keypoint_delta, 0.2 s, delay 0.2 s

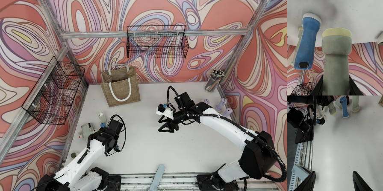R 77 683 337, -78 61 -10, 11 30 95, 63. L -280 752 319, -62 63 47, -54 9 -84, 36. Camera 882, -2 78 63, 100 2 0

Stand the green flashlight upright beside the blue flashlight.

R500500500500499495501502504 L493517503499482517459492458
